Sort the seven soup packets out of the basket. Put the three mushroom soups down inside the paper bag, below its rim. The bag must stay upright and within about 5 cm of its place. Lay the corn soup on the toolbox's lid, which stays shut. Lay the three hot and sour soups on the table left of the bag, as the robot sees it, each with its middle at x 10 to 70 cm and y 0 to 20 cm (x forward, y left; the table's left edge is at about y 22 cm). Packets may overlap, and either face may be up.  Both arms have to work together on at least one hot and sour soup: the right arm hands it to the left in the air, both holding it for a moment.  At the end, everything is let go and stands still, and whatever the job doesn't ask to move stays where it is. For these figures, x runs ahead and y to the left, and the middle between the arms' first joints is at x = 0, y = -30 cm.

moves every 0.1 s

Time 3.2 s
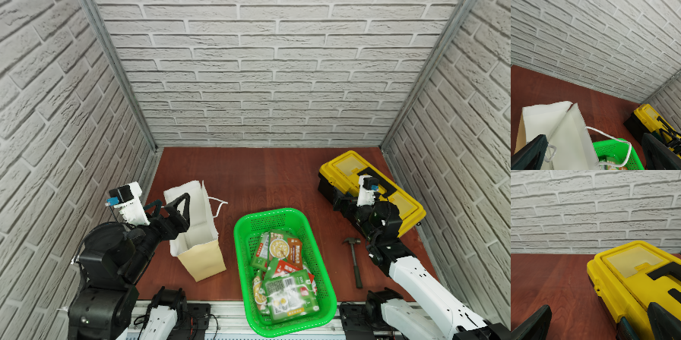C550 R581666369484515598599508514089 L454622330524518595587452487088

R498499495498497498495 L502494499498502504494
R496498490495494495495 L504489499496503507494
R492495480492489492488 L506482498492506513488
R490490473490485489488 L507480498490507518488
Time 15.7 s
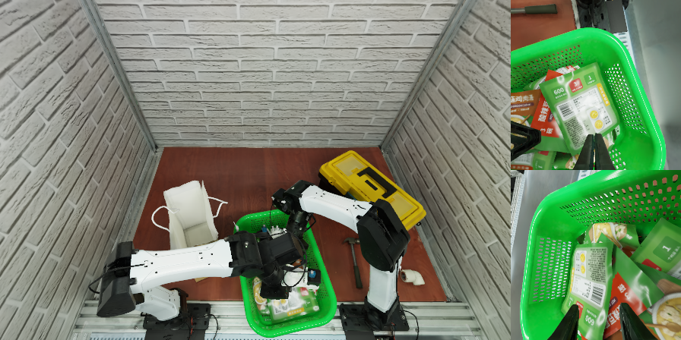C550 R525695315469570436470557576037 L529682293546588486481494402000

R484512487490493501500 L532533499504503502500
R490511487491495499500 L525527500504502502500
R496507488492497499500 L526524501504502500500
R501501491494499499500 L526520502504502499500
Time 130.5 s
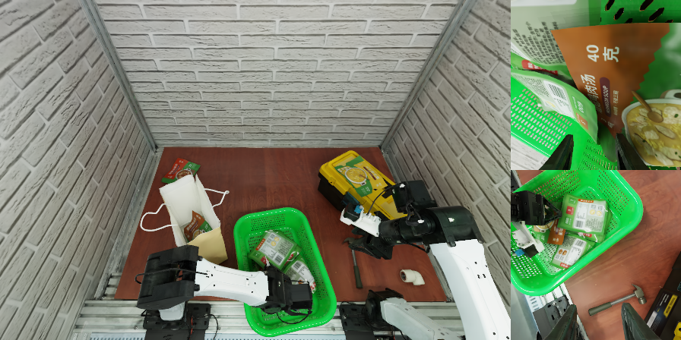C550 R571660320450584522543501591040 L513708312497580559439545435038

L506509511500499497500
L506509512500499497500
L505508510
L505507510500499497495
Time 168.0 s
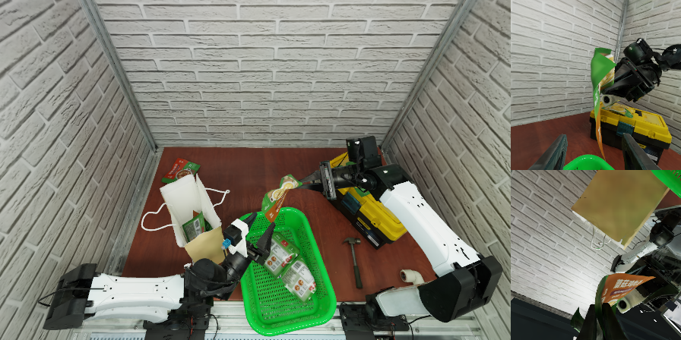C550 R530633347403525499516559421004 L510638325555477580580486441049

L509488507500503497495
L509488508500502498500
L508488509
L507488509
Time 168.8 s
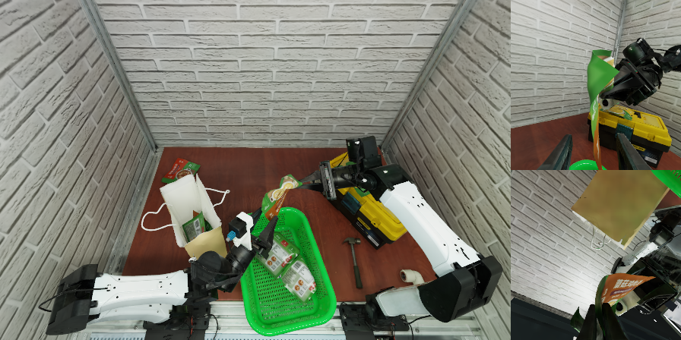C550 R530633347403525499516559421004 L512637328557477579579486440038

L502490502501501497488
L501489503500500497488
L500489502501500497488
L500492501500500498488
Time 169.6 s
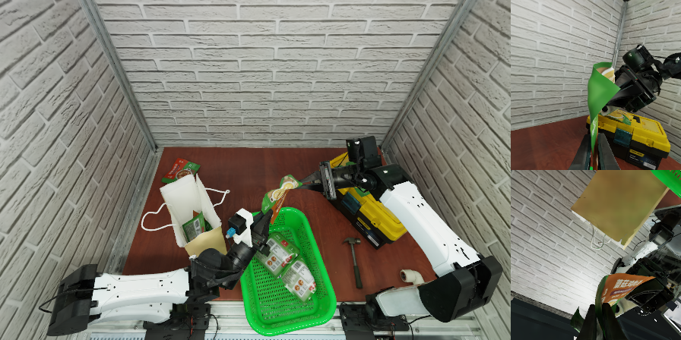C550 R530633347403525498516559421004 L513634329556475579578483440004

L500501499500500500495
hold
hold
hold
L500500500501500501504
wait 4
R500500501499501500522
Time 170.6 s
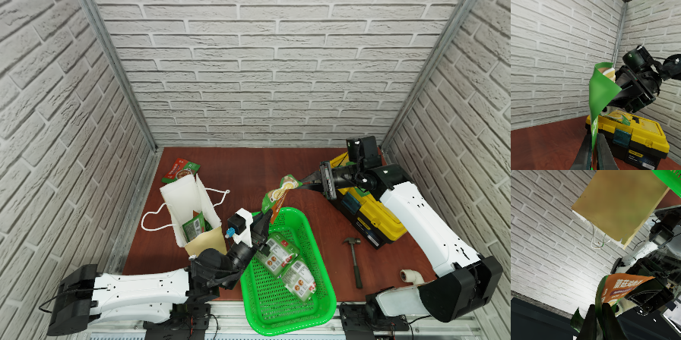C550 R530633347403524498516560421008 L513634329556475579578483439003

R500500501499501500522
R500500501499501500514
hold
hold
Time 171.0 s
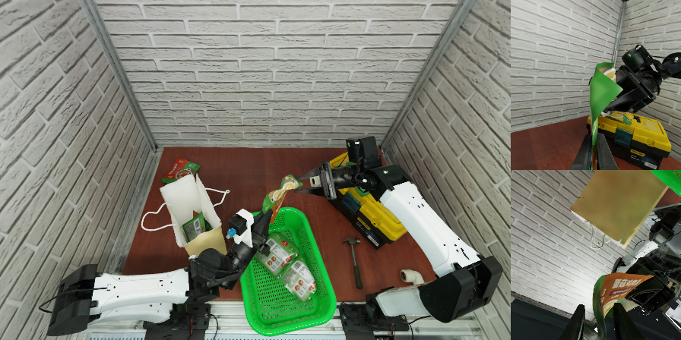C550 R530634347403524498516558420025 L513634329556475579578485439003

hold
R501499501502500500516
R503499501501500500516
R514497501501500499508
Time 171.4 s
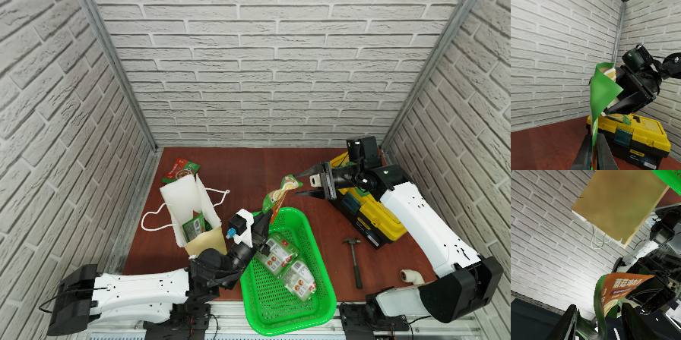C550 R530633347403524499516558420040 L513634329556475579578485439003

R525494501
R531493499504498499500 L490493505497499501500
R530495495506496499500 L481485511495497502500
R519505489507493497500 L470476514493496503500
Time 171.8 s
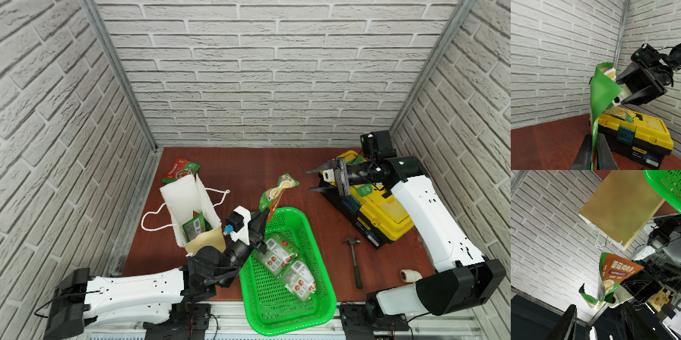C550 R540631348404527503516563424040 L509633331555478580579484441003

R510509486509492496500 L466469514492495503500
R504510485511491496500 L466474512491496505500
R503507490509493497500 L478490509492498507500
R503507492511493496500 L478497508490498509500
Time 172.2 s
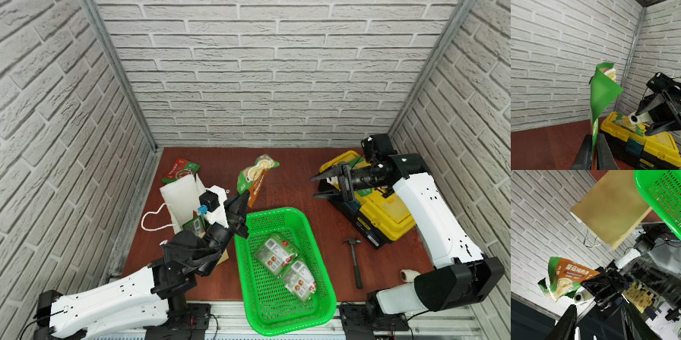C550 R542634344405530499523570432040 L498621335550481585582479447003

R503508493512493495500 L475497506489498509500
R504509493514493494500 L466487506488496508500
R503508495510495495500 L471488503490497505500
R504508495511494495500 L469490500489496505500
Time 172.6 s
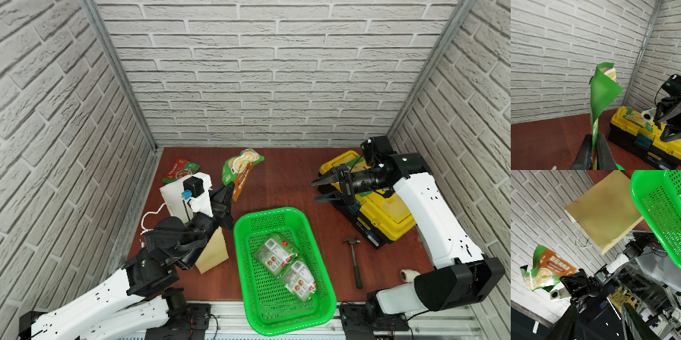C550 R543636343406535498529577443040 L488616337546491588586478453003

R504509494513493494500 L468496500486495506500
R505510492514492493500 L462494501484493507500
R507512490517491492500 L457494500481491506500
R508513489519489491500 L456500498478490507500
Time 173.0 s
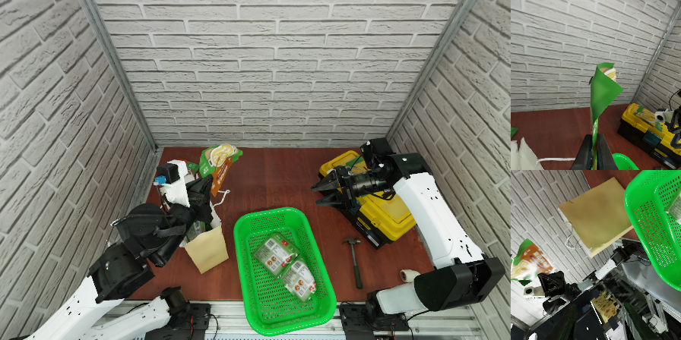C550 R544639341409541498538582457040 L475610338538504592590475464003

R506509490515491493500 L471509497482493506500
R507510488516490492500 L475516497480493507500
R509511487518489491500 L474519498477491507500
R511513485520487489500 L470513500476488505500
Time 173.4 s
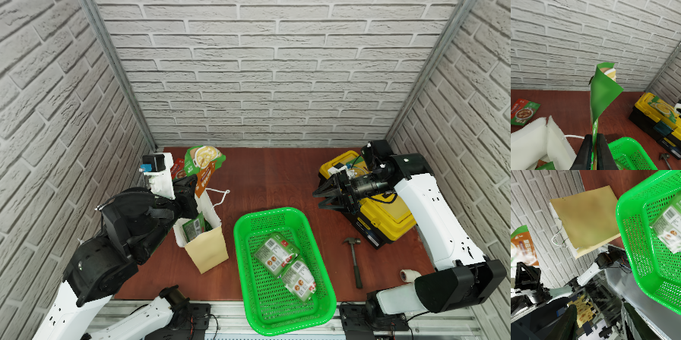C550 R546642339412548499547585476040 L466611338528524593594474478003

R512515484521486488500 L468510500476486504500
R512516484521486488500 L471514498475486503500
R513517484521486488500 L472514498475486502500
R513516484521485488500 L474515498475486501500
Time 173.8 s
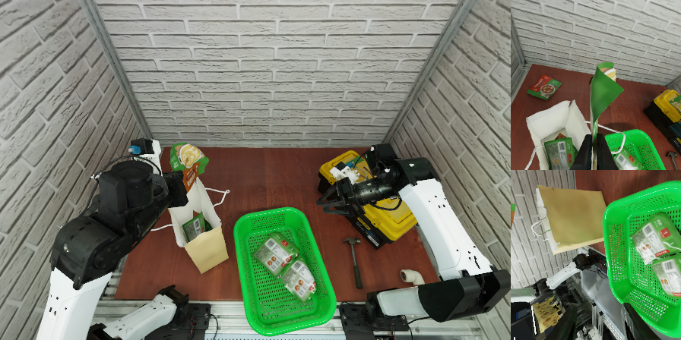C550 R550646336418558501558582502040 L458611341513545588596473499003

R513516484521484488500 L473515497476485501500
R513516484520484487500 L477514494479487501500
R513516484520483487500 L481512493483489501500
R514515484519483487500 L487511492488493501500
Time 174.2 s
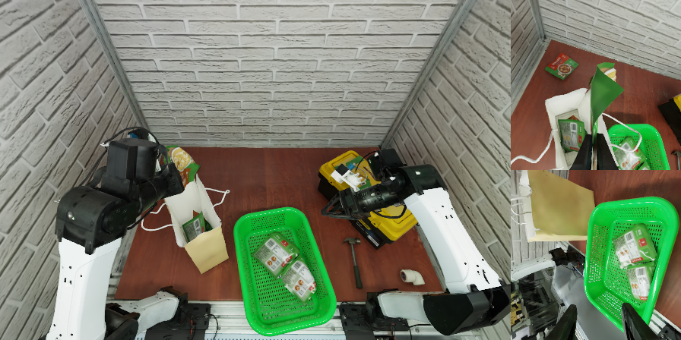C550 R553650333425566505565571528040 L453615343503563578595475517003

R515515484519483487500 L490506490494496501500
R516515484519482487500 L493501491498498501500
R516515484519482486500 L494498494
R517514484518482486500 L494496495
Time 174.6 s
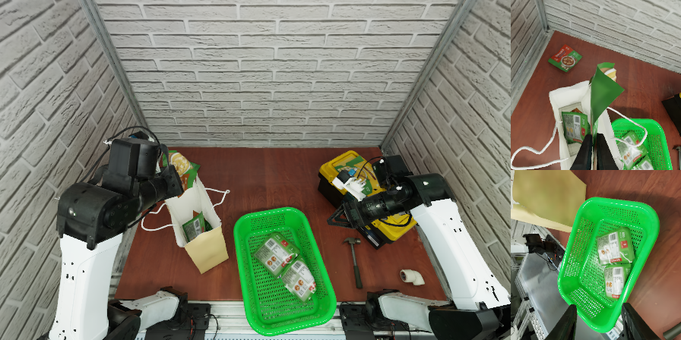C550 R558653330432573510566554551040 L452617342502567575595476519003

R518514485518482486500 L494495496
R518514485518481486500 L495495497
R518514485517481486500 L496496498
R518513486517481486500 L497499499
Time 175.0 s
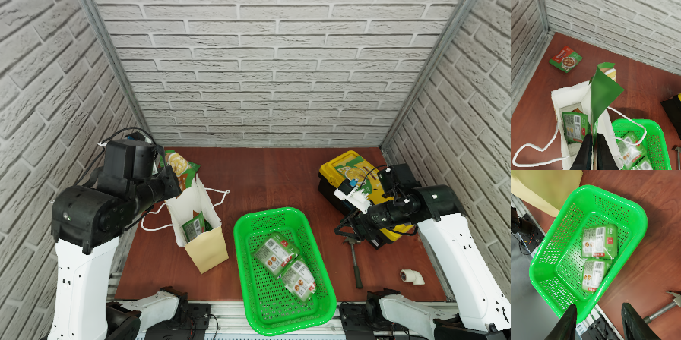C550 R563656326440578515562533571040 L451616340502565576595475519003

R517512487515482487500 L497500501
R514510490511486490500 L498500501
R512509491509488491500
R510509491507489492500
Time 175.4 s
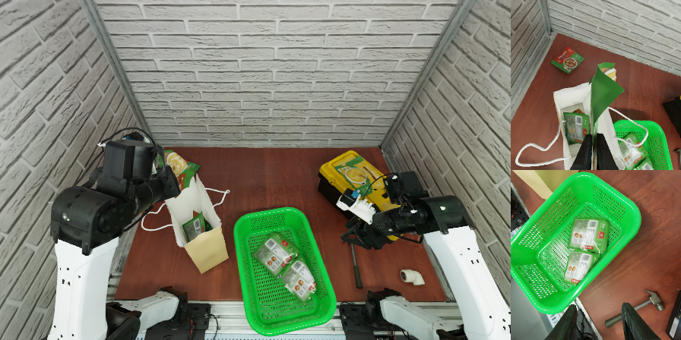C550 R567658324445581520554516583040 L450616340501565576595476520003

R510508491506490492500
R510508492506491493500
R510508493506491493500
R509508492506491493500
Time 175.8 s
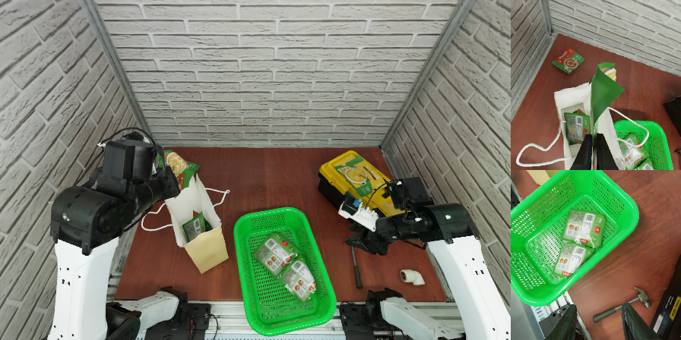C550 R569659322449583524548505588040 L450616340500565576595476521003

R506506494504493494500
R504505496501495496500
R502504498499497498500
R501504499498497499500
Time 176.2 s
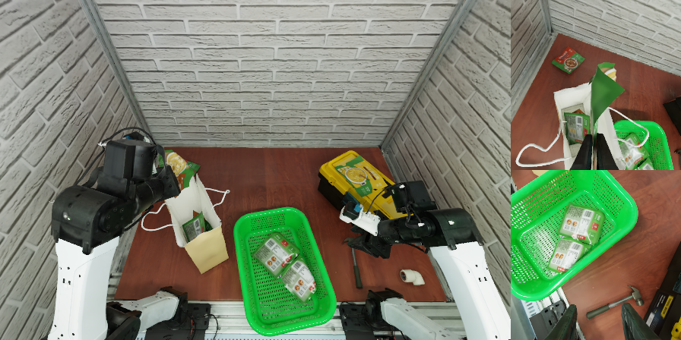C550 R570659321450583526545499589040 L450616341500565576595476521003

R501504499497498499500
R500504499497498499500
R500503498497499499500
R500502497
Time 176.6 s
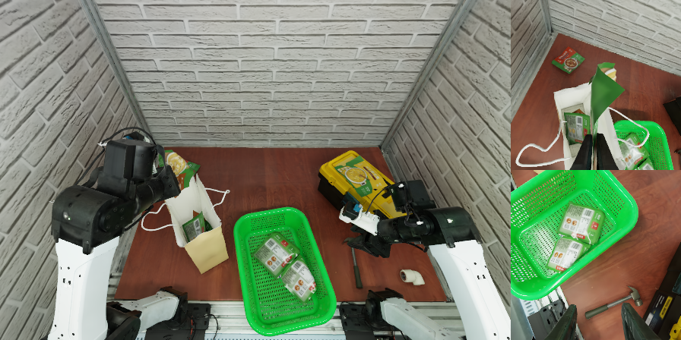C550 R571660322451583525544499590040 L450616341500565576595476521003

R500502497
R500501497
R500500497
R500500498
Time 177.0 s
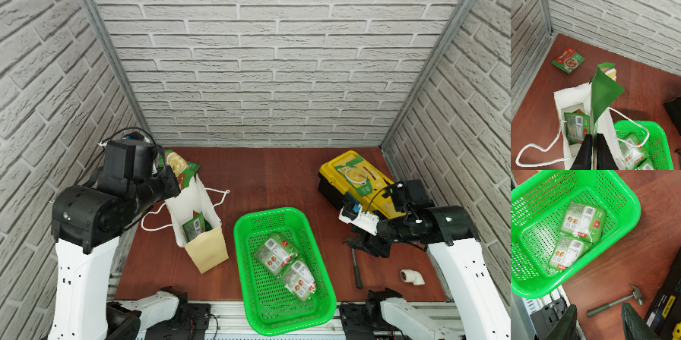C550 R571660321451584523544501590040 L450616341500565576595476521003

hold
hold
hold
L500502501500496499500
L500504502501493498500
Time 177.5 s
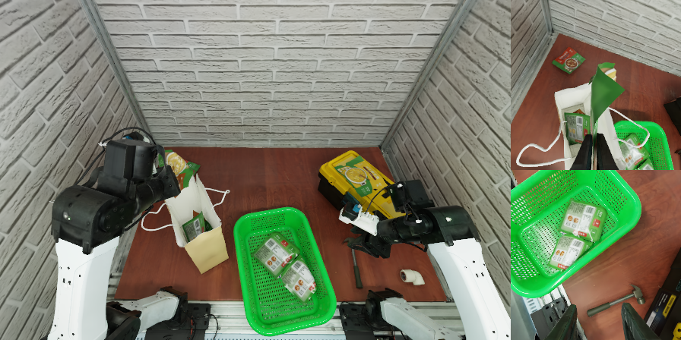C550 R571661321451584523544501590040 L450616341499565576595476521003

L500507504502486496500
L500512505502481494500
L498512507504475492500
L495510508506471491500
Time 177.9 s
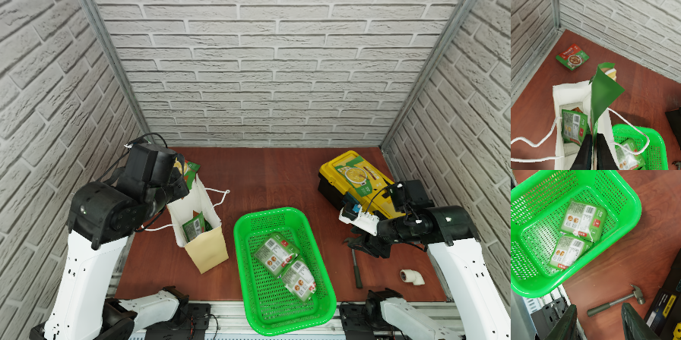C550 R571661321451584523544501590040 L452620341492566575590473533003

L494520505503474494500
L494532502499479498500
L493543499494484501500
L493543497493488503500
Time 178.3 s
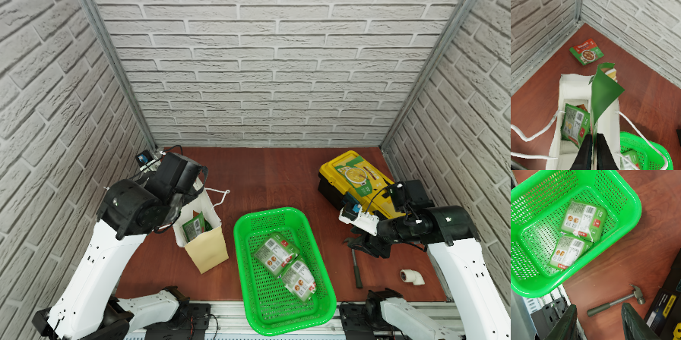C550 R571661321451584523543501590040 L452631341479570569583475550003

L493529497496491502500
L494528498495492502500
L495531498493492503500
L494539498490491504500
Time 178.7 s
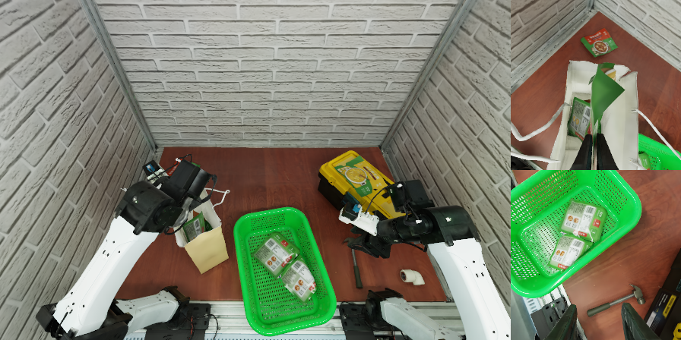C550 R571661321451584523544501590040 L451641341474574562580481557003

L494542497488491504500
L495540498486492503500
L495539498485492502500
L496538497485493501500
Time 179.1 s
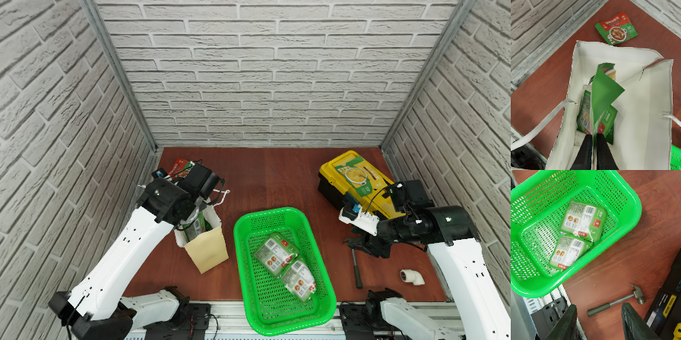C550 R571661321451584523544501590040 L450652341467580549577493564003

L498538495484494500500
L499536494483495499500
L499533494484496499500
L499525494487497499500
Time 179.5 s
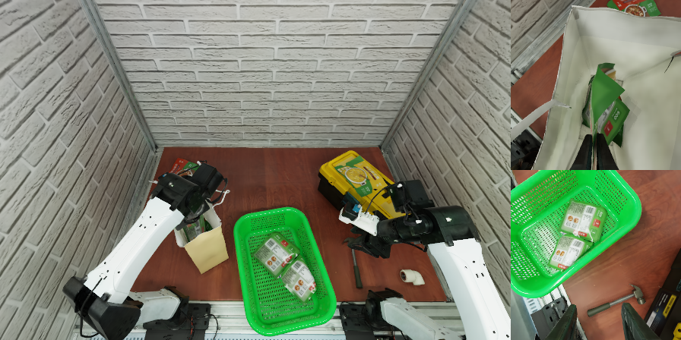C550 R571660321451584523544501590040 L450661341465586537574501567003

L499523493488498499500
L499520492488498499500
L498521492488499500500
L498519491488499501500
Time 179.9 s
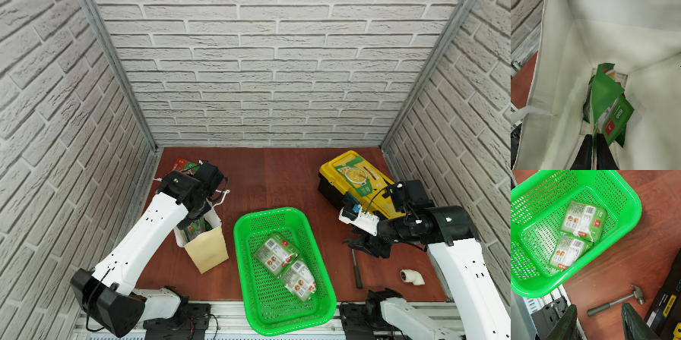C550 R571660321451584523544501590040 L451665341466589530573505568003

L497518491489499501500
L497516491489499501500
L496517490489499501500
L496517490489500501500
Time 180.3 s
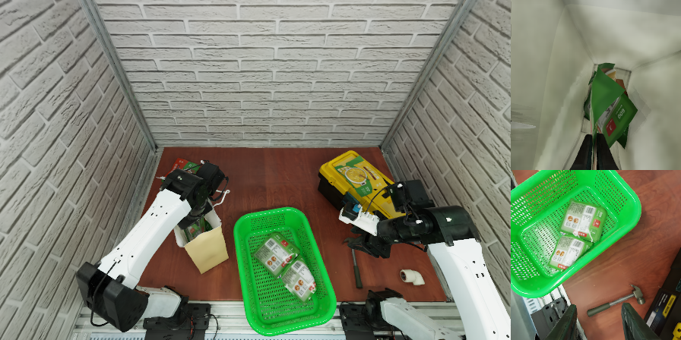C550 R571660321451584523544501590040 L451668342467591525573508568003

L496514490490500501500
L496511490492500501500
L497508491493500501500
L496508491494499501500
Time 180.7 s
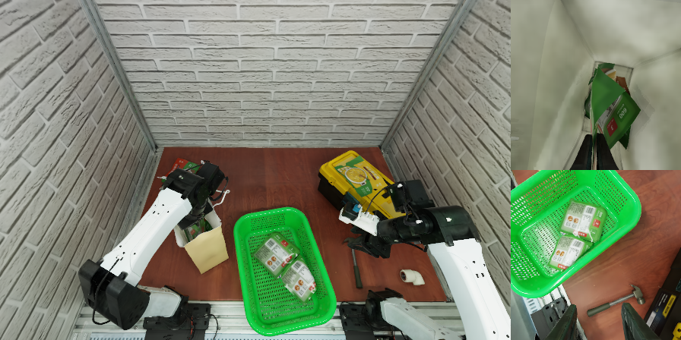C550 R571660321451584523544501590040 L451669341467592523573509567003

L496507491494499501500
L496507491494499502500
L496506492495499502500
L497505492496500502500
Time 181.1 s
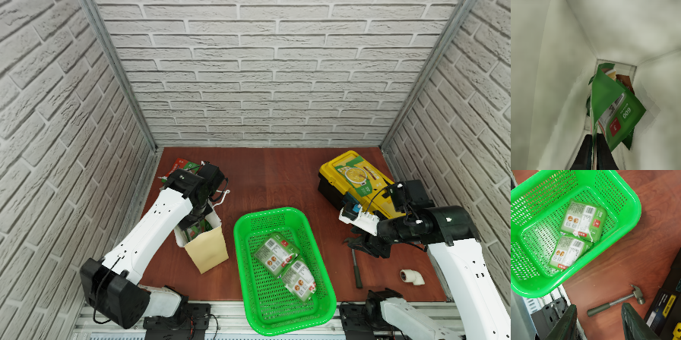C550 R571660321451584523544501590040 L451671341467592520573512567003

L497502494497500501500
L498500496
L499499498
hold
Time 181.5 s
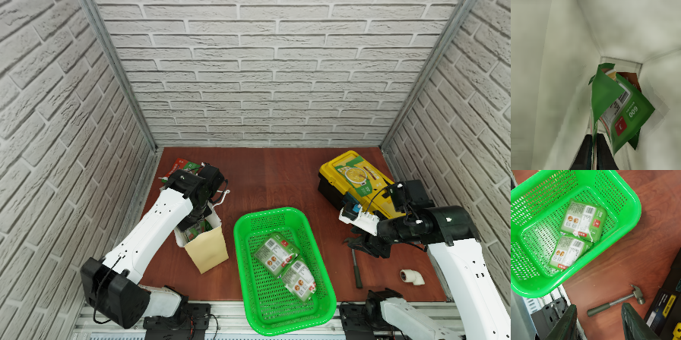C550 R571660321451584523544501590040 L450671339466592518573514567003

hold
hold
hold
L500499501501500500522
L500499501501500500522
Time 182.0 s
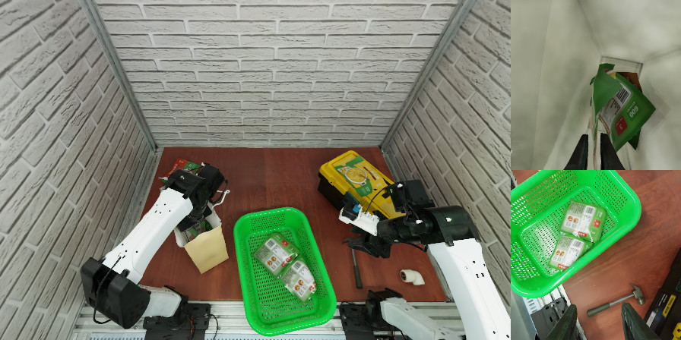C550 R571660321451584523544501590040 L450671339466592518573514567017

L500498501501500500514
L500497501
L500491501505500500500
L499485502509500501500
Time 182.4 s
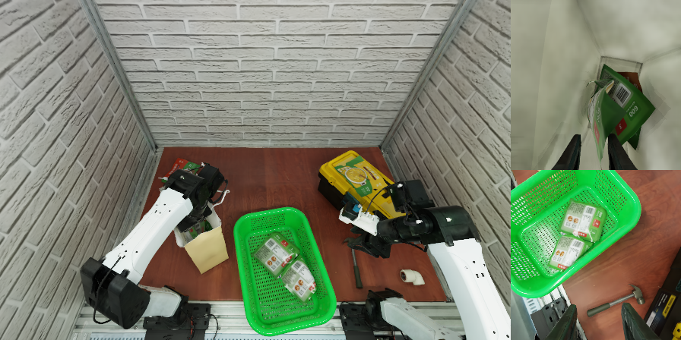C550 R571660321451584523544501590040 L450671339466592518573513567024

L499470503517501501500
L498458504524501502500
L498449506527502502500
L498447506527502501500
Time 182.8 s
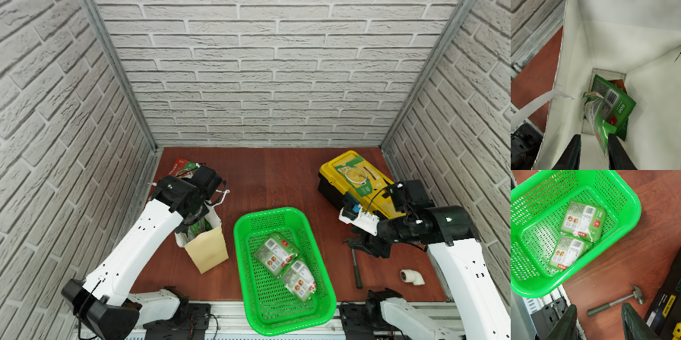C550 R571660321451584523544501590040 L450660339468587538575499566024

L497448506524503501500
L499449506522504500500
L505458499518510499500
L512467492514515499500
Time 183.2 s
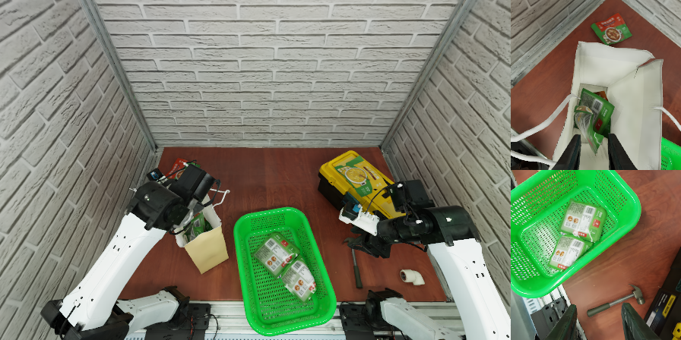C550 R571660321451584523544501590040 L451646338473579556579485559024

L516477485510521499500
L518480483508524499500
L516484483506525499500
L517487483504526499500
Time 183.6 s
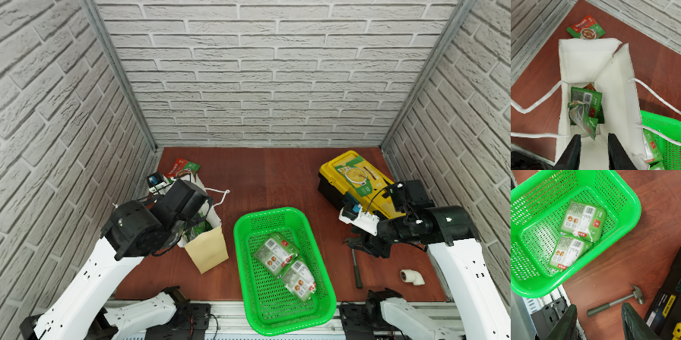C550 R571660321451584523544501590040 L455641331489574566590479538024

L517491483502528500500
L518493483501529501500
L519495484501530501500
L519496484501531501500
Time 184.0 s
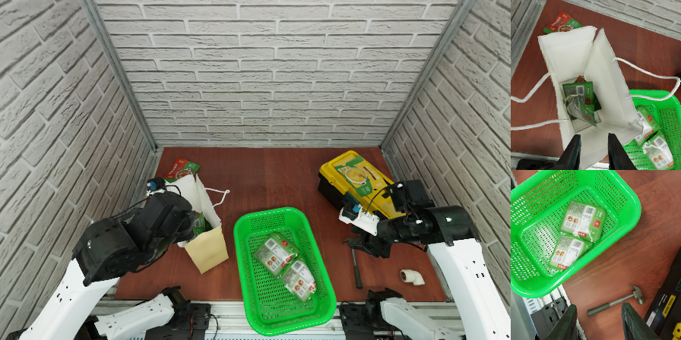C550 R571660321451584523544501590040 L457638325507573568597479513024

L519497484502531501500
L521499485503532502500
L522499485504532501500
L522498484505531500500
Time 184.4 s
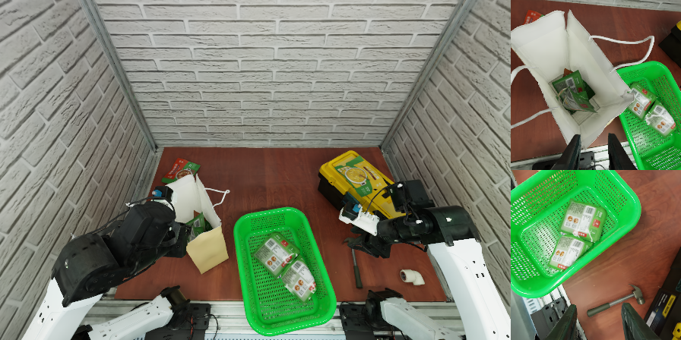C550 R571660321451584523544501590040 L459640318523574563597483484024

L523496484506532499500
L523495483506532499500
L524495483506532499500
L525495482507533499500
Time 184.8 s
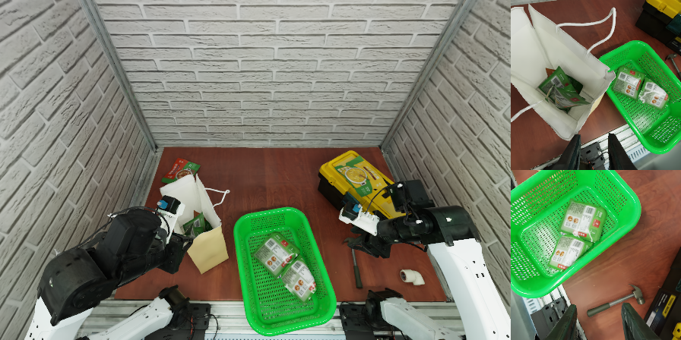C550 R571660321451584523544501590040 L462640311538573557590486459024

L524498483507533500500
L523500483507533501500
L520499489506526500500
L519501490506524500500
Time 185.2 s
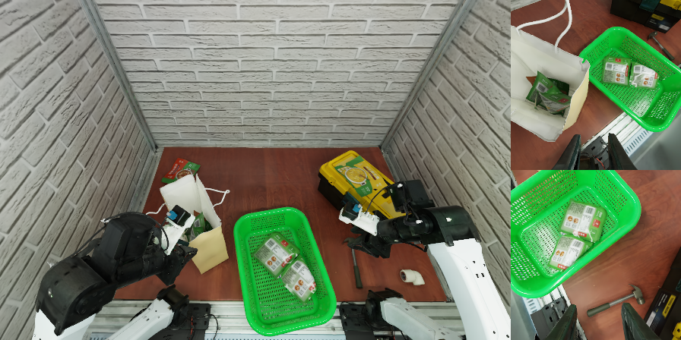C550 R571660321451584523544501590040 L466642307547573549578490438024

L517503492506522500500
L515504493506520500500
L514502495506518499500
L512499497506514498500
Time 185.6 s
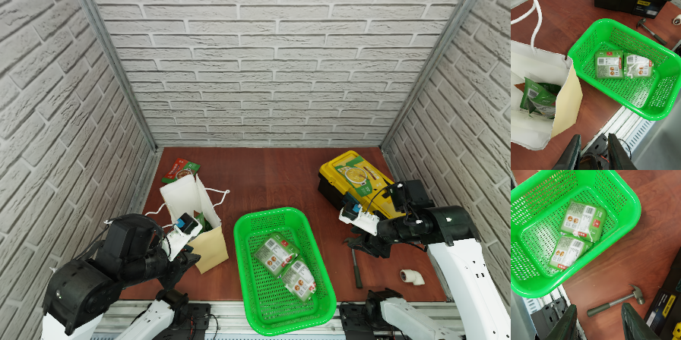C550 R571660321451584523544501590040 L468645305552574543569494428024

L512499497505513498500
L512500497505513498500
L511502498505512498500
L511501499505511498500
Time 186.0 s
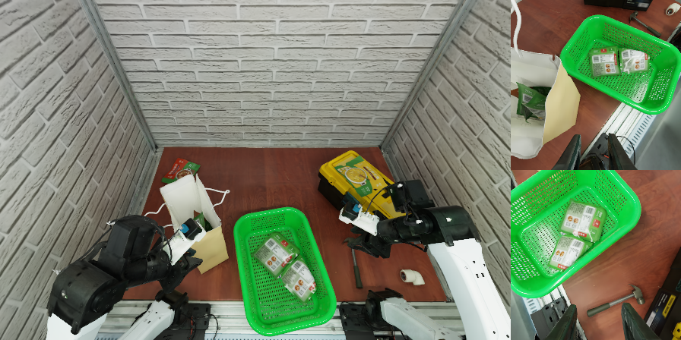C550 R571660321451584523544501590040 L469647303554574540562497422024

L510498500505508497500
L509495502504506497500
L508493503504504496500
L507493505504503496500
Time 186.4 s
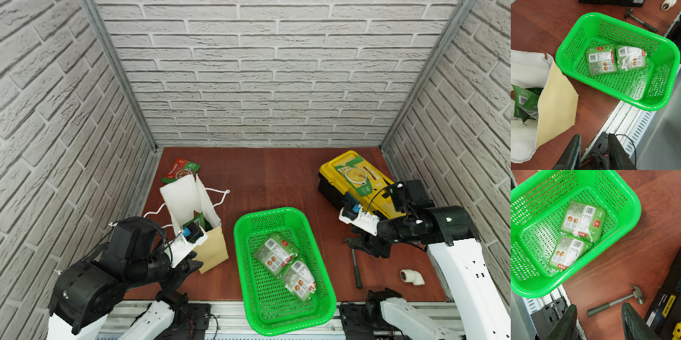C550 R571660321451584523544501590040 L469648302555575538559497420024

L507493505504503496500
L508493504504503496500
L508494503503503496500
L506495504503502497500
